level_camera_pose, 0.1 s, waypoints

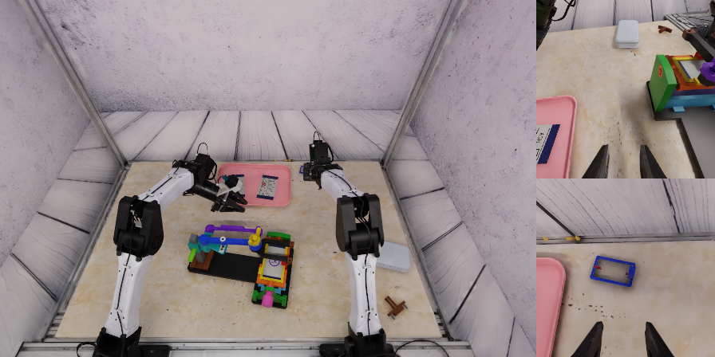R 183 802 746, 7 71 70, 100 -4 -6, 34. L -90 765 555, 88 43 -20, -22 0 -98, 24. Camera 892, 0 75 66, 100 0 0
R546701436507571570600496494034 L478691389588543480478500402024

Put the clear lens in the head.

R547709445519561577597500476034
